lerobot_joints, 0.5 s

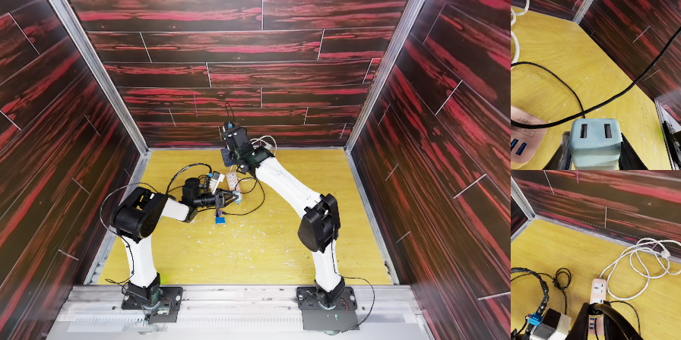R joints 40 114 114 -36 13 12, 453 35 288, 74 34 -58, 40 -92 -3, 15. L joints -19 114 45 52 52 -25, 370 34 101, 28 -94 -20, -70 -34 62, 41. Camera -128 -64 891, 63 1 -78, 0 -100 -1
{"right_j1.pos": 39.6, "right_j2.pos": 114.4, "right_j3.pos": 114.4, "right_j4.pos": -36.3, "right_j5.pos": 12.7, "right_j6.pos": 11.5, "right_grip.pos": 16, "left_j1.pos": -19.2, "left_j2.pos": 114.3, "left_j3.pos": 45.2, "left_j4.pos": 51.6, "left_j5.pos": 52.4, "left_j6.pos": -25.2, "left_grip.pos": 44}

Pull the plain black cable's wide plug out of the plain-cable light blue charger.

{"right_j1.pos": 40.0, "right_j2.pos": 116.9, "right_j3.pos": 113.9, "right_j4.pos": -42.4, "right_j5.pos": 10.4, "right_j6.pos": 11.6, "right_grip.pos": 0, "left_j1.pos": -18.2, "left_j2.pos": 113.8, "left_j3.pos": 46.0, "left_j4.pos": 55.0, "left_j5.pos": 48.9, "left_j6.pos": -25.9, "left_grip.pos": 0}
